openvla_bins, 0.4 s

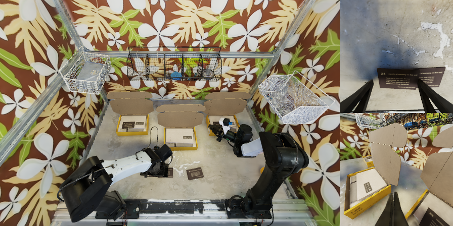R 247 84 818, -79 -40 46, 60 -62 50, 0. L -78 326 745, -1 57 82, 100 5 -3, 91. Camera 802, 0 -63 -77

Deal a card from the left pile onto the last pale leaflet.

128 128 128 128 128 128 0 131 132 126 128 136 129 255
